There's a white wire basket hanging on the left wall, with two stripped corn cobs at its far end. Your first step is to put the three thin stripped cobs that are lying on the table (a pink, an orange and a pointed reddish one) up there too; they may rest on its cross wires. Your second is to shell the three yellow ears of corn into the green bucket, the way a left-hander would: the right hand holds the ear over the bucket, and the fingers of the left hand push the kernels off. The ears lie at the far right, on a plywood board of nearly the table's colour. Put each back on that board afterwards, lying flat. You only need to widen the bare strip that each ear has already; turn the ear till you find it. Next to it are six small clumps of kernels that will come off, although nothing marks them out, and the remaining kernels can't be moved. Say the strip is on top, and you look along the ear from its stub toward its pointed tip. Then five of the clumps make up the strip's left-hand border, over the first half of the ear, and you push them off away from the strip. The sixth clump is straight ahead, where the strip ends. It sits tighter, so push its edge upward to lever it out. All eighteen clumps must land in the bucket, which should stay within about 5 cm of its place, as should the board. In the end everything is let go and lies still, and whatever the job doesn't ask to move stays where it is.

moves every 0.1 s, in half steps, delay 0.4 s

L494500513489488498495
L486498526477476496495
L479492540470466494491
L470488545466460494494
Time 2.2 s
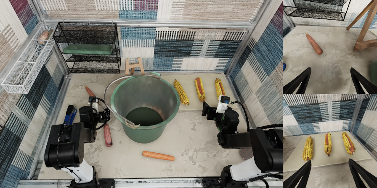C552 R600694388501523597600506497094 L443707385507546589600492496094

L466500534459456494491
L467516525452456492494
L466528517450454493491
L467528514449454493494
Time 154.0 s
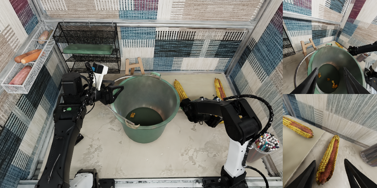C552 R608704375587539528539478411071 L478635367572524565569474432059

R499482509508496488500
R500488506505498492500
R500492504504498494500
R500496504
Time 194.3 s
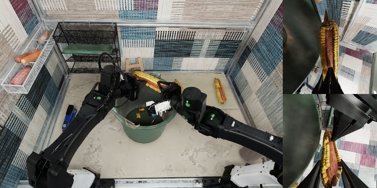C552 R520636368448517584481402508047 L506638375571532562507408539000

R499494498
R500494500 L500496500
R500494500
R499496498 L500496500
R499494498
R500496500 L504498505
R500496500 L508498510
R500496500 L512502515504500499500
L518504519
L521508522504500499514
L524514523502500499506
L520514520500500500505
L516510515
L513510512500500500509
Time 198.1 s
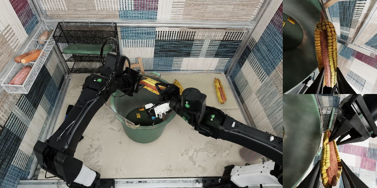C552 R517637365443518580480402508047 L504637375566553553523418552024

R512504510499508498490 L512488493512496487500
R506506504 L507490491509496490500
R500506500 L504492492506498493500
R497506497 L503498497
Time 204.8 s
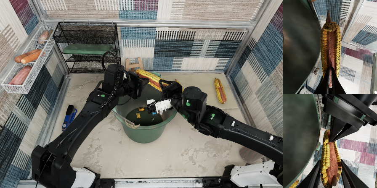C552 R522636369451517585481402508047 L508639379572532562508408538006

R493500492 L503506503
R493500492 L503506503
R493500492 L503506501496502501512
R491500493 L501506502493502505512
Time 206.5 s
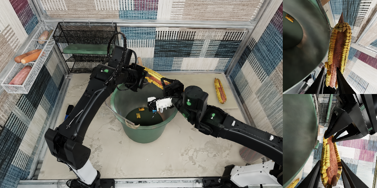C552 R523634371454515588483402508047 L509638379565561545531424558028

R512496510502508499490 L509454467536494465484
R521496518502514499490 L516456475531496469492
R527496522502516499490 L519466482523496476490
R525496521502516499490 L512472491519494482490
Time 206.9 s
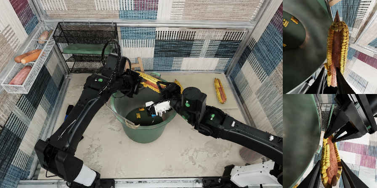C552 R519636367445517582481402508047 L504640374565556551526420555023

R521496518502514499490 L511480490514496486500
R518496513502510499490 L505486490509496490500
R512496510503508501490 L498488494506496493500
R508496505 L497490497505496496500
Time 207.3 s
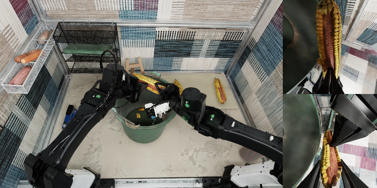C552 R518636366443518581481402508047 L508637371571539558513411543001

L499496498
L497502497
L494506496
R499504498 L492510495
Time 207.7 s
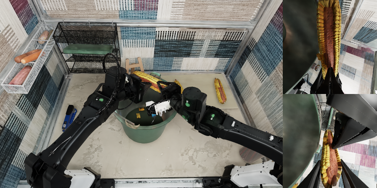C552 R520636368447517583481402508047 L510636371572533561509409540000

R499504498 L492512495
R499504498 L492512495
R499504498 L493512494
R499504498 L493510494
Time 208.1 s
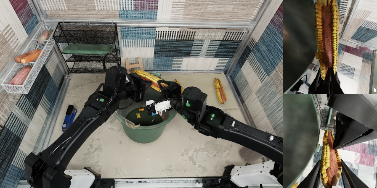C552 R520635368448516584482402508047 L511634371572531562508408537000

R499504498 L495506493
R499504498 L493502494
R499504498 L495498493
R499504498 L495496493
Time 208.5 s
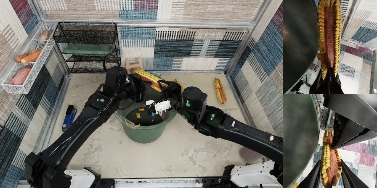C552 R520635368448516584482402507047 L511635371572532562508408538000

R499504498 L498498494
R499504498
L502504499
L500504500
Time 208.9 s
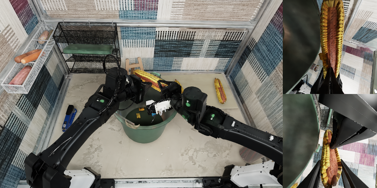C552 R520635368448516584482402508047 L511636371572532562508408538000

hold
hold
hold
hold
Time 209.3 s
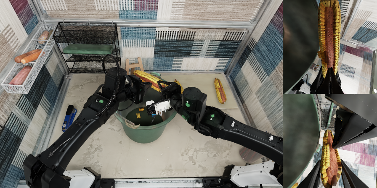C552 R520636368448516584482402508047 L511635370572532562508408538000

L507502506
L510502511502498499500
L517506517
L519508523
L520506525504498499514
L517502523505498496506
L512498521505498496505
R497496499 L510502515
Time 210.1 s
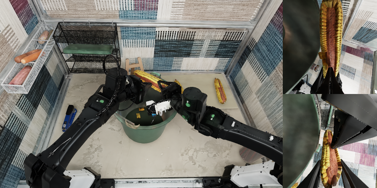C552 R520635368448516584482402508047 L511636371572533561509408539000

R495496498 L509502514502498499509
R495496498 L507504514502498499507
R495496498 L509506512
R494498496 L507504512
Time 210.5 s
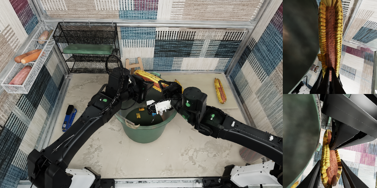C552 R521636369450517585481402508047 L513637372572532562508408538005

R494498496 L506504511
R492498495 L503504509
R491498493 L500504506497498503512
R489498493500494500490 L500504504493500505512
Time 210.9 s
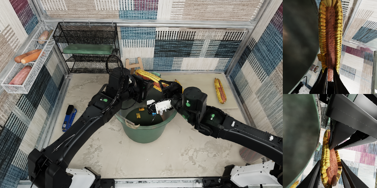C552 R522636369451516585481402508047 L513637373572531562508408537013

R488496492500494500490 L497502503486502514512
R486494490500492504490 L496498500480504520511
R483492489500492504490 L494498496475506524510
R479494484500488504490 L493494494476508526500
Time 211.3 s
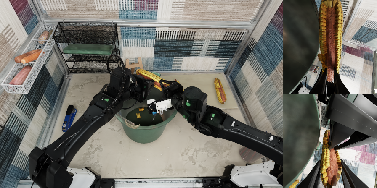C552 R522636370452517586481402508047 L514637373572532562508408538014

R477498483499486503490 L492498490476510526500
R477498483498486501490 L490500491476510526500
R474500482498486501490 L489500487479510523505
R474500482498486501490 L486500486482510520505
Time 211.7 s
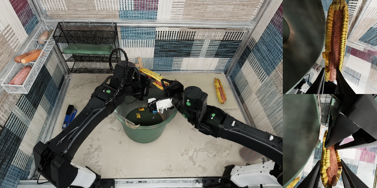C552 R524636371455516588481402508047 L515638374569545556517414548026

R474500482498486501490 L480494480494506507500
R474500482498486501490 L471488473505502496500
R477500485498486501490 L469482467519498482496
R489498493498492501490 L470466466530496472500
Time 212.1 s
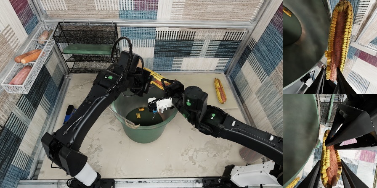C552 R524635371455516588482402508047 L515637373565559548529423557028

R501492504 L483458478528496472500
R514488514503510503490 L498452484531496469483
R522490520503516501490 L510450486534496466483
R523492521503516501490 L506458483528496472492
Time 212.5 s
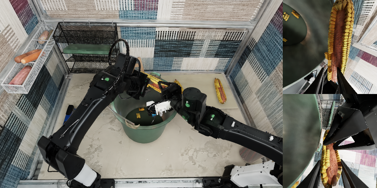C552 R520637368448518583480402509047 L510640370563561548530424558028

R521492518503514501490 L510460486523498476490
R519496516502512499490 L513454495522498479490
R515504512499510498490 L511462494519498482500
R509506507499506498490 L512468491514500486500
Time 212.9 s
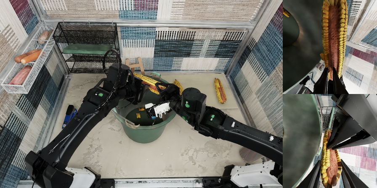C552 R518636366444518581481402508047 L509639368568547557518415549010

R504506505 L510470492511502490500
R501506502 L508472493510504492500
R498506501 L507474491508504493500
R497508499 L507476489506506493500
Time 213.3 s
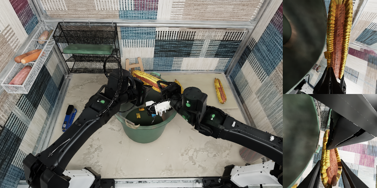C552 R519635367447516583482402507047 L511638368569539562512411543000

R497506499 L506480487504506494500
R497508497 L506482487504506494500
R497506499 L504484488503506497500
R497506499 L503486486503506497500
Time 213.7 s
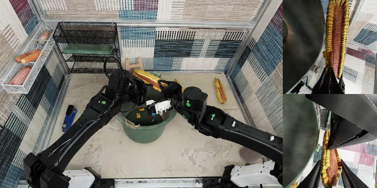C552 R520635368449516584482402507047 L512637369568535564509409541000

R497506499 L501488487
R497506499 L500488489
R497506499 L498490490
R497506499 L497490492
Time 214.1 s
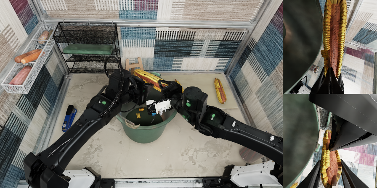C552 R520635368449516584482402507047 L512636369569534564508409540000

R500506500 L496492495
R500506500
R498504501
hold
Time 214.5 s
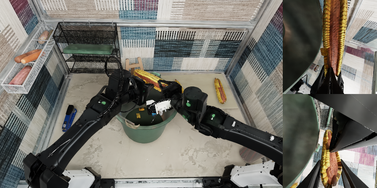C552 R520635368449516584482402507047 L513635368571533563508408539000

hold
hold
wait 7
L508504504
L514506508500502500500
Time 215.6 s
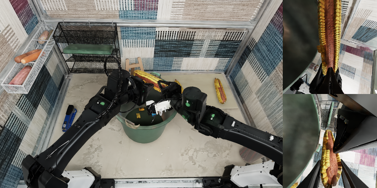C552 R520635368449517584481402508047 L513634368571532563508408538000

L518510515
L520512520
L520510520502500499514
L520504518503498497506
L516502515503498497505
R499496498 L513504512
R496496495 L510502511501500497509
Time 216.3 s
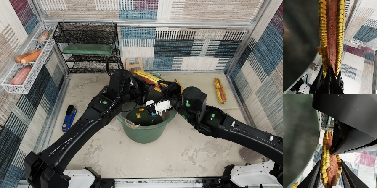C552 R520635368449517584481402508047 L514636368571533562509408539000

R493496494 L510502509501500497507
R493496494 L510504509
R493496494 L508506510
R493498494 L507506508
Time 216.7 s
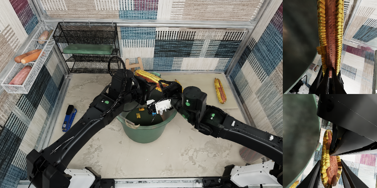C552 R521636369450517585481402509047 L516636370572532562509408538006

R493498494 L505506507
R491496493501494502490 L504504505494500502512
R490498491501494502490 L501506504493500505512
R490496491501494502490 L500504500485502512512
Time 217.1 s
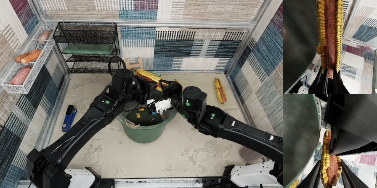C552 R522636369451517586481402509047 L516636370572531562508407537013

R486492490502492506490 L497498499479504518511
R482490487503490508490 L495494498475506524508
R482496485501488504490 L492492495474508527500
R479500482500486500490 L490498491473508529500
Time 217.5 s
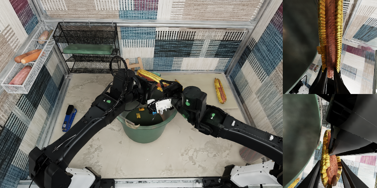C552 R523637370453518586479403509047 L517637370572533561509408539017

R478504480497486499490 L490502489473510529500
R478506480497486499490 L486504486477510524500
R475506479499484498490 L483502483480510520500
R475506479499484496490 L476498477492506507505
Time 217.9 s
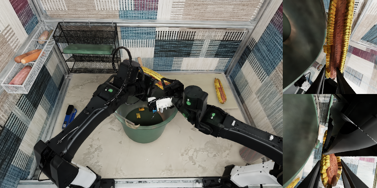C552 R524635371455515588483402508047 L518636371569548554520416549027

R478506480499484496490 L467494469501502497505
R480506482499486498490 L465486464515498484496
R487500488500492500490 L469470462526498471495
R500494500 L482464475524498474500
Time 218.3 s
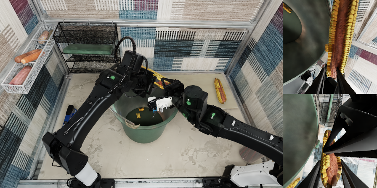C552 R524635371455515588483402509047 L518636371565560547531424557027

R516492513503508501490 L499460479527502469484
R525492521503514501490 L510458481529504464484
R525494521503514501490 L508464480523506470491
R521494518503514501490 L510468481516514473489
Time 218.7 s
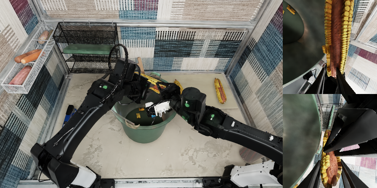C552 R519636367446518582480402509047 L513638366566557549528421555026

R521494516503512501490 L516468486512520474490
R518500513502512499490 L513472484510522475500
R514502508500508500490 L510474488508520480500
R508502504 L508478488505518485500
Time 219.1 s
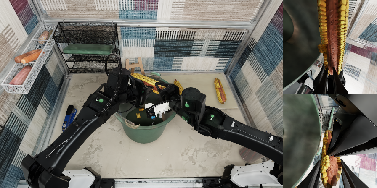C552 R518636366444518581481402508047 L513636364573540556515412544006

R505504502 L507480491503516490500
R503506501 L502488495502510493500
R502506499 L498492494500506496500
R499506498 L495490493
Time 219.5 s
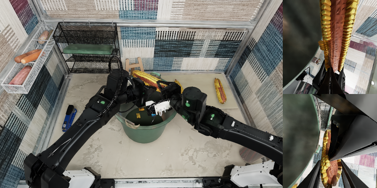C552 R519635368447516583482402507047 L516635364581531550510409540000

R499506496 L493490492
R499506496 L491492493
R499506496 L492492495
R499506496 L492494495
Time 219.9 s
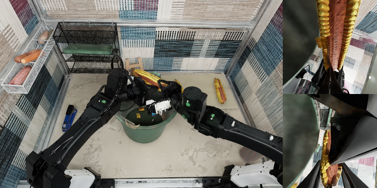C552 R520635368448515584482402507047 L518635364584528547509408538000

R499504498 L493494494
L493494494
L495494493
L496496495
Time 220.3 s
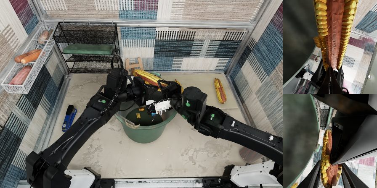C552 R520635368449516584482402507047 L518634364584527546508408538000

L499498496
hold
hold
hold
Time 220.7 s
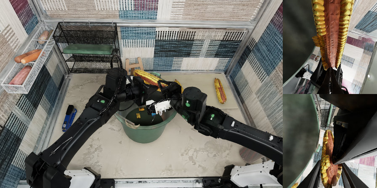C552 R520635368449516584482402508047 L517634364585526546508408538000

hold
hold
hold
hold
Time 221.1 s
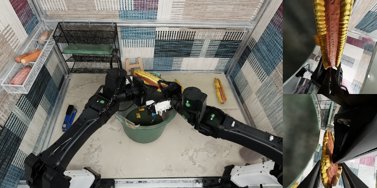C552 R520635368449516584482402508047 L517634364585527546508408538000

L502496506502502499500
L505496513503502497500
L511500517
L517502522
L519504523503502497514
L521502522505502496506
L519498516505502496506
L516498513
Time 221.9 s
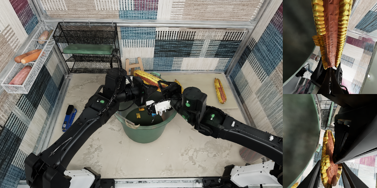C552 R520635368449516584482402508047 L517634364585527546508408539000

R497496497 L511498513504500499508
R495496498 L510500511504500499506
R497496497 L510502511
R495498498 L509500512
